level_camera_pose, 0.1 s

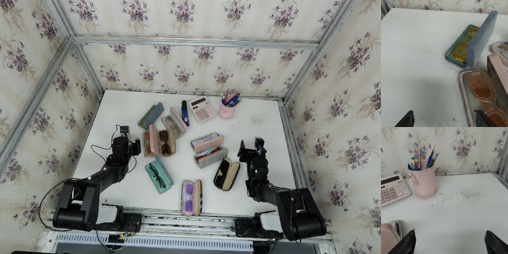R 292 854 459, 9 19 98, 99 6 -10, 73. L -280 893 494, -3 52 85, 100 0 4, 62. Camera 995, 1 84 54, 100 -1 0
R573714365509519598599506490073 L430723373497552585600500504062

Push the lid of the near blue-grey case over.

R564717360505531595600502495056 L434726366503567575600499498039
